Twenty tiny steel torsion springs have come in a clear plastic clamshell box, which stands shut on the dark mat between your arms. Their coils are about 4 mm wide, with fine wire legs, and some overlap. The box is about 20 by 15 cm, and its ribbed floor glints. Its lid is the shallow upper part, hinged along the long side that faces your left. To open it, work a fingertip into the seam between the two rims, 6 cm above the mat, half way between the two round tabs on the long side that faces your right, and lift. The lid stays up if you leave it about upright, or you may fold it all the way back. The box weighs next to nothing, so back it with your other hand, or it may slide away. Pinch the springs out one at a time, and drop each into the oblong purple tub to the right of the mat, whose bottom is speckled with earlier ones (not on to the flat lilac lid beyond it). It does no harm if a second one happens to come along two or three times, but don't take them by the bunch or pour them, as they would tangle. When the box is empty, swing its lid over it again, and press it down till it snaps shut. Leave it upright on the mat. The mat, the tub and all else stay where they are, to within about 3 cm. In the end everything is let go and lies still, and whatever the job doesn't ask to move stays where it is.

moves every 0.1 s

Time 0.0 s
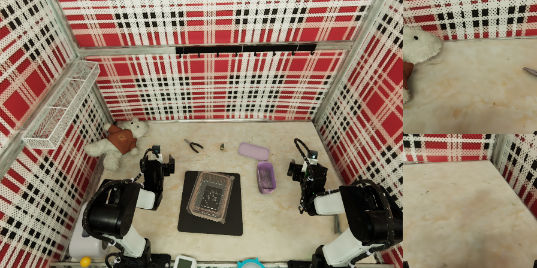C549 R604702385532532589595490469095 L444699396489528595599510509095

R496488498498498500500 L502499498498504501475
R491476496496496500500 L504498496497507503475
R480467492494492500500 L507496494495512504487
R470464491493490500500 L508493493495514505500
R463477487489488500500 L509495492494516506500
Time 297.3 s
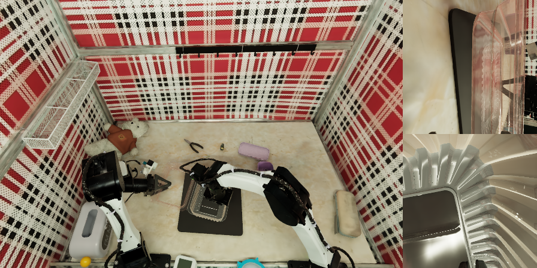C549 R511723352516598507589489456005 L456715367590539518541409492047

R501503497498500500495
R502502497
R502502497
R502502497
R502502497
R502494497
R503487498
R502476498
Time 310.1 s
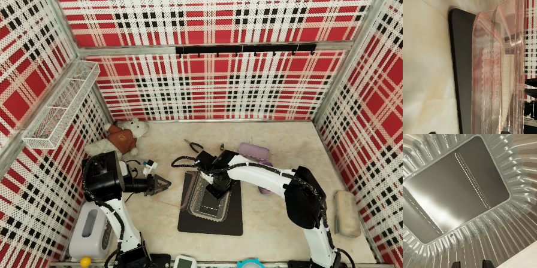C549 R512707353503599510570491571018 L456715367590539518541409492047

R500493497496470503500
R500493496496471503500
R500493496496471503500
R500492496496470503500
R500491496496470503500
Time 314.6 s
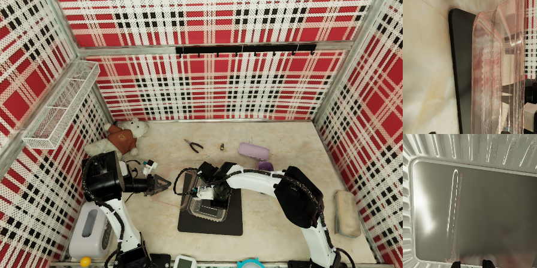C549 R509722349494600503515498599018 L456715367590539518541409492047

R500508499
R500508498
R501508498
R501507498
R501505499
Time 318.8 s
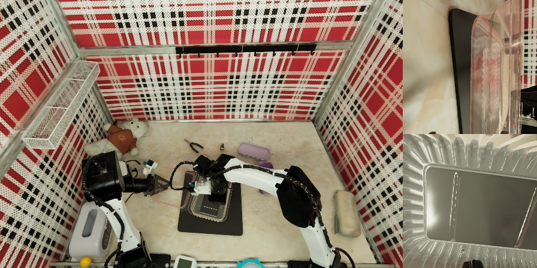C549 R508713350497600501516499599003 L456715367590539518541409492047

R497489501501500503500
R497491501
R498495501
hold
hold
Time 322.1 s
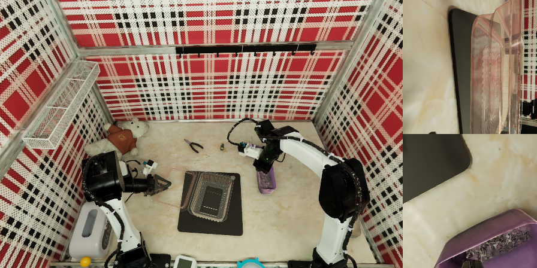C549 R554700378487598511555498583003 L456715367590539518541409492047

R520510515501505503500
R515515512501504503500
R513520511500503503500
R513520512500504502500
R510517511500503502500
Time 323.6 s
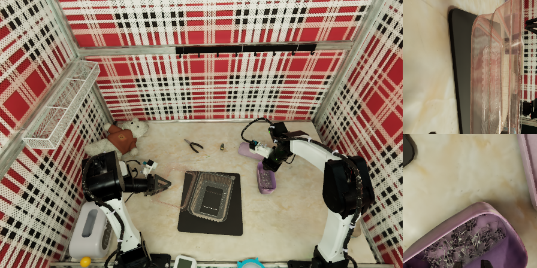C549 R564708385483597518563497577015 L456715367590539518541409492047

R499516498496501500500
R499516498496501500500
R499516498496501500500
R499514497497501500500
R500508498
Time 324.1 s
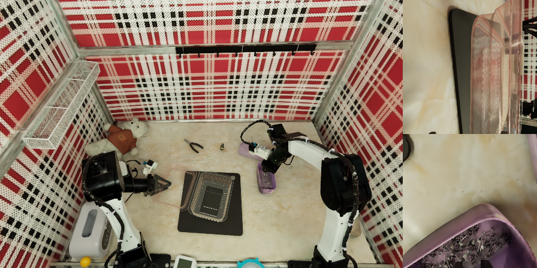C549 R564712384484597515563499577015 L456715367590539518541409492047

R499502499
hold
hold
hold
hold
R497488498499503499500
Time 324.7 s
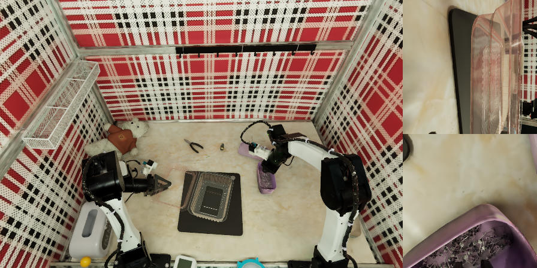C549 R564713384483597515564499577015 L456715367590539518541409492047

R494476497499506499500
R485469491499514497500
R476465484500519496500
R469471476500523495500
R469474474501527495500
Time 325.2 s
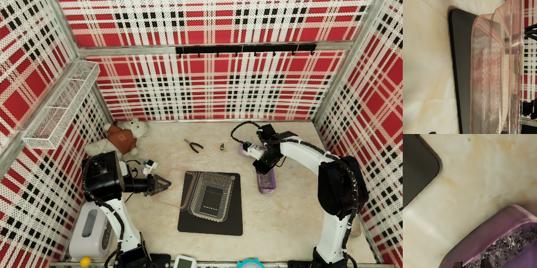C549 R554708378488598513575500566015 L456715367590539518541409492047

R483479484503522496500
R485484484503524495500
R482486481502526495500
R488487485502521495500
R481486481502521496500
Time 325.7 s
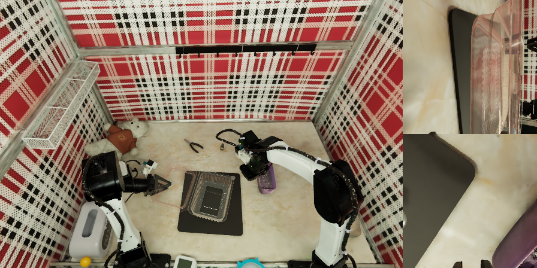C549 R542706370496599513589498546015 L456715367590539518541409492047

R480486481503524495500
R486485488504520496500
R480486486504521496500
R479489484503524495500
R486491490502521495500
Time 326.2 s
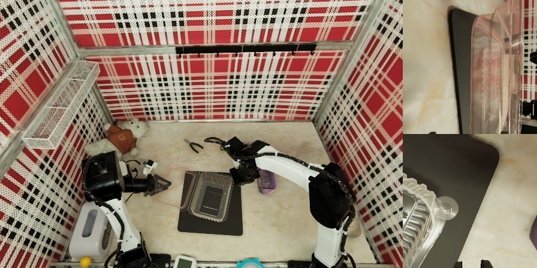C549 R532704363502599513597495524015 L456715367590539518541409492047

R482494485501522494500
R481495482501524493500
R487494487502520494500
R483494483501521494500
R484494482501522493500
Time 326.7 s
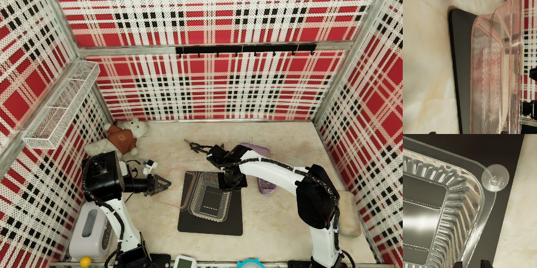C549 R522704356508599510600492504015 L456715367590539518541409492047

R487494487502519493500
R489499485502516493500
R495503486501514493500
R495503490502513494500
R496503492503511495500
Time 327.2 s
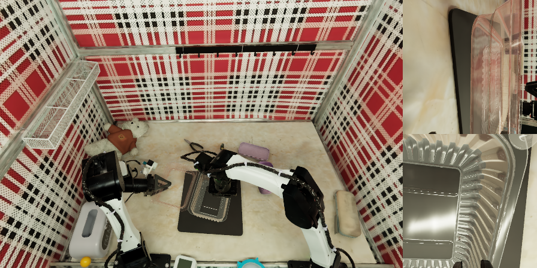C549 R514706350513599506598488483015 L456715367590539518541409492047

R498503495503507495500
R500502497503504496500
R501503499503502496500
R502503500503501497500
R501505500503500497500
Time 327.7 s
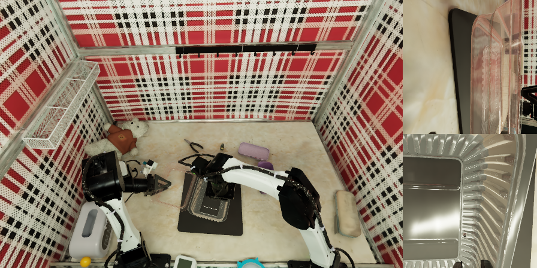C549 R512708348514599505597487478015 L456715367590539518541409492047

R501507499503500496500
R502508498503500496500
R504506499503500496500
R505504500503499496500
R505501502503499496500
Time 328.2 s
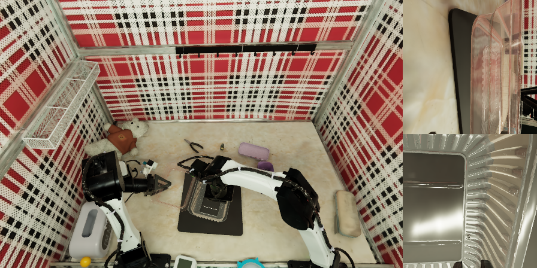C549 R511710347514599505597487477015 L456715367590539518541409492047

R505500502503499496500
R506500502503499496500
R506500502503499496500
R505500501502499496500
R504500500501499497500
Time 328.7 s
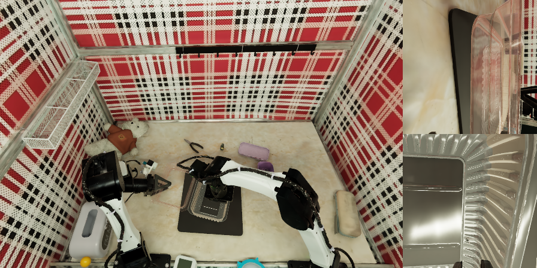C549 R512710348516598508596486477015 L456715367590539518541409492047

R503500500
R503500500
R502500500
hold
hold
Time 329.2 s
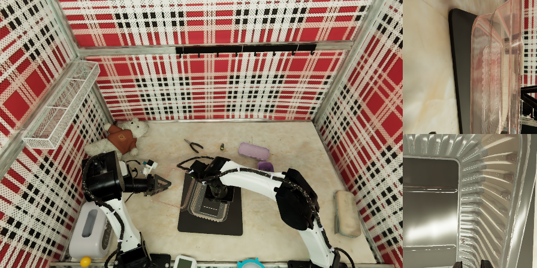C549 R512711348518598508596484478015 L456715367590539518541409492047

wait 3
R498508498
R498517495
R498517495
R497520495
R494518496
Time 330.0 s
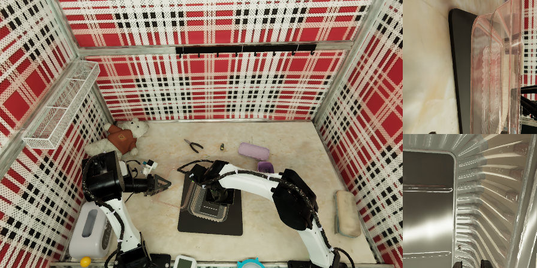C549 R513715346519598507596482479015 L456715367590539518541409492047

R494518497
R495517497
R495513498
R496511498
R496511498
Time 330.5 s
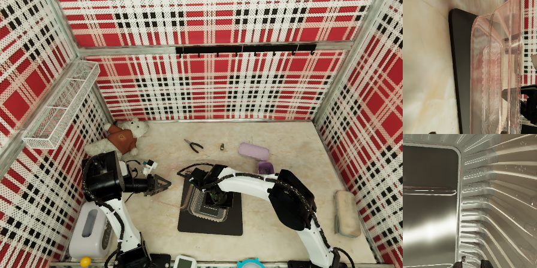C549 R513720346519598507596483479015 L456715367590539518541409492047

R497512498
R497513498
R497511498
R498508498
R498505497
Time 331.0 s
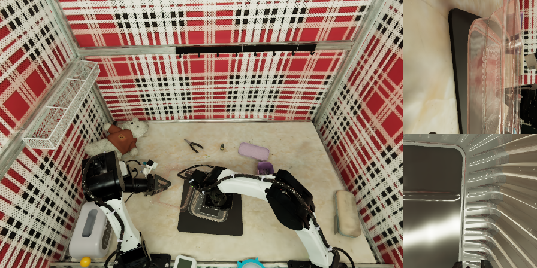C549 R512722346518598508596484479015 L456715367590539518541409492047

R498504497
R498504497
R498504498
R499503498
R499502498
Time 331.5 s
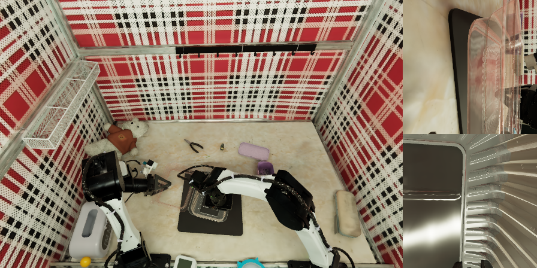C549 R512723346518598508596484478015 L456715367590539518541409492047

R499502498
R499502498
R499502499
R499502499
R499502499
R499502499
R499502498
R499502498
R499502499499500500495
R499502499499500500495
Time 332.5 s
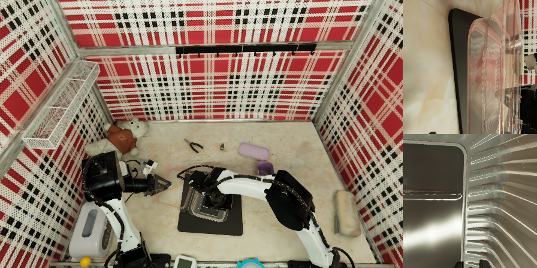C549 R512723346518598508596484478012 L456715367590539518541409492047

R500502498499500500495
R501502498499500499495
R501502498499500499495
R502502498499500499495
R502501498
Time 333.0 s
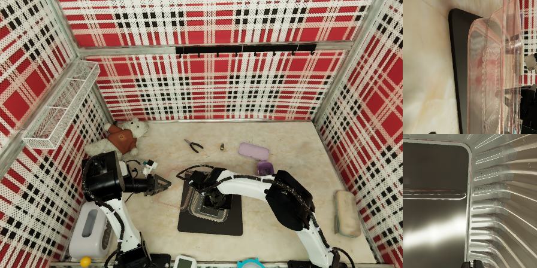C549 R511723346517598509596485478004 L456715367590539518541409492047

R502501498
R502501498
R502494499499500499509
R502486498
R502475499
R500463501
R492458509
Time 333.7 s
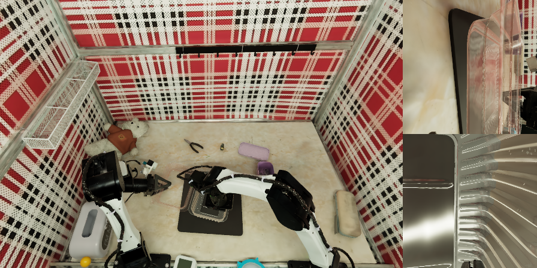C549 R513721344520598505596481478004 L456715367590539518541409492047

R488458514503500502500
R491468512503500502500
R497480508
R503489505
R502490506
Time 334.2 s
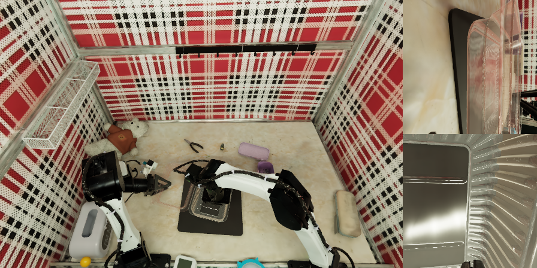C549 R510713346520598505596482478004 L456715367590539518541409492047

R499489507
R498488508503500502500
R497488507503500502500
R497490506503499502500
R499493505
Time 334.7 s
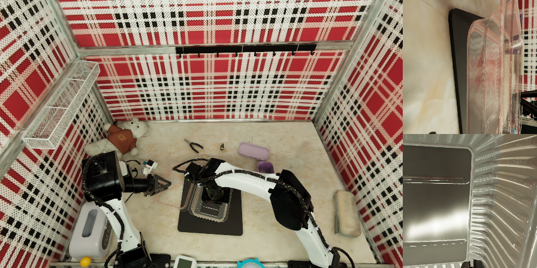C549 R509712346519598506596483478004 L456715367590539518541409492047

R501495504
R500495503
R500495503
R500495502
R499495502
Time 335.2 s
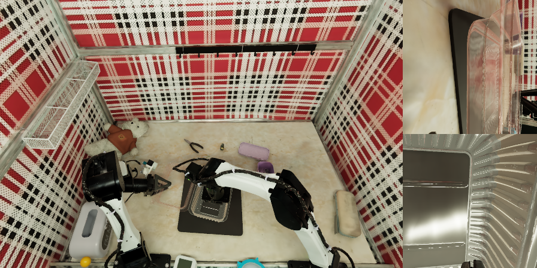C549 R510712347520598507596482478004 L456715367590539518541409492047

R499496501
R499496500
R499496500
R499497500
hold
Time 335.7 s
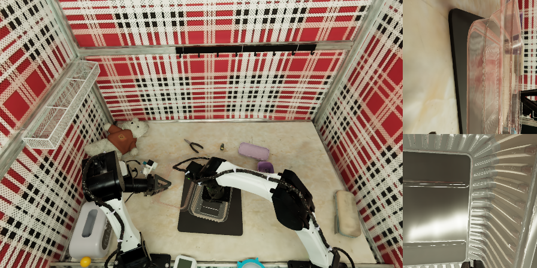C549 R510710347518598508596484478004 L456715367590539518541409492047

hold
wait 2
R503491502500497500500
R506480504500494501500
R515466510501488502500
R522456515501484503500
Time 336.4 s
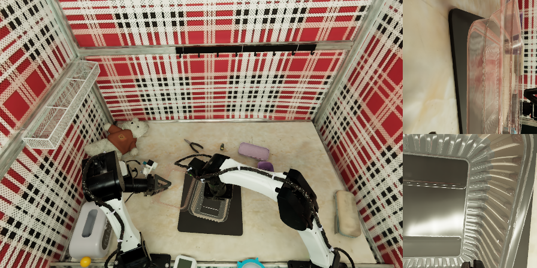C549 R511707348517598509597484483004 L456715367590539518541409492047

R531467520501480503500
R537485522501478501500
R531503515499480499500
R528512517499479500500
R525512520500477502500
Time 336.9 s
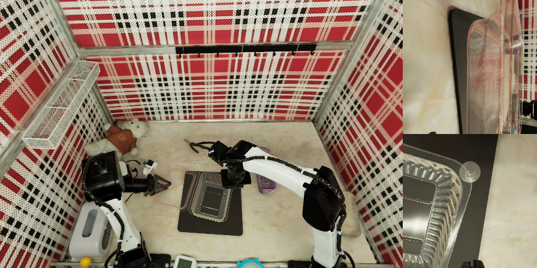C549 R527697356512598513599488505004 L456715367590539518541409492047

R520509517501480503500
R521505521501479505500
R521505522501478506500
R517508517500479505500
R520508519501479505500
